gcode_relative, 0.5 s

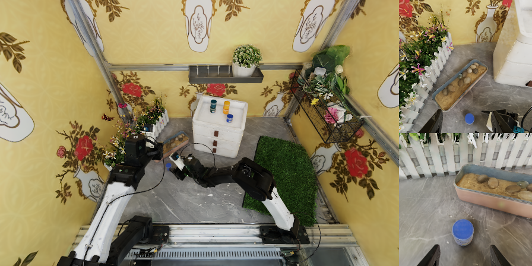R 323 207 61, 48 77 -43, 85 -53 0, 56. L 316 259 280, 87 -13 -48, -14 -99 0, 52. Camera -129 59 875, 65 1 -76, 0 -100 -1

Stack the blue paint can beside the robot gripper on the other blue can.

T1 G91 G1 X15.8 Y33.1 Z-35.1 A0.1 B-0.1 C0.4 S61.9
T2 G91 G1 X0.0 Y0.0 Z0.0 A0.0 B0.0 C0.0 S52.1
